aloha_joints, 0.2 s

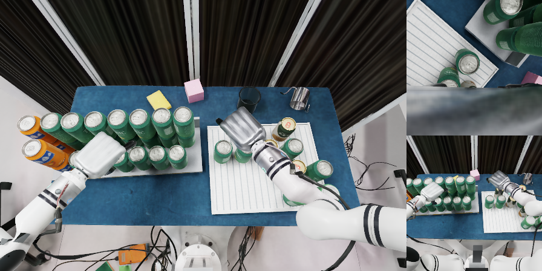R joints 74 -46 10 -126 -26 48 -54, 440 -98 274, 10 19 -98, 71 67 20, 75, tips -27 81 134, -36 142 143, -42 84 99, -60 84 95, -65 80 62. L joints -40 -35 -5 -128 76 53 31, 374 225 253, 12 -21 -97, 73 -64 23, 86, tips 19 76 138, 31 149 143, 34 83 89, 46 79 72, 62 74 65. Camera 198 -12 861, 38 0 -93, 1 -100 0
[-0.691, -0.604, -0.079, -2.232, 1.321, 0.928, 0.535, 0.86, 0.019, 0.076, 0.138, 0.031, 0.149, 0.143, 0.034, 0.083, 0.089, 0.046, 0.079, 0.072, 0.062, 0.074, 0.065, 1.296, -0.797, 0.182, -2.196, -0.449, 0.834, -0.937, 0.74, -0.027, 0.081, 0.134, -0.036, 0.142, 0.143, -0.042, 0.084, 0.099, -0.060, 0.084, 0.095, -0.065, 0.080, 0.062]

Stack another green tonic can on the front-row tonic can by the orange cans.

[-0.776, -0.672, -0.106, -2.258, 1.192, 0.890, 0.619, 0.92, 0.019, 0.077, 0.138, 0.031, 0.149, 0.143, 0.034, 0.083, 0.089, 0.046, 0.079, 0.072, 0.062, 0.074, 0.065, 1.169, -0.758, 0.162, -2.238, -0.601, 0.833, -0.901, 0.82, -0.027, 0.082, 0.134, -0.036, 0.142, 0.143, -0.042, 0.084, 0.099, -0.060, 0.084, 0.095, -0.065, 0.080, 0.062]
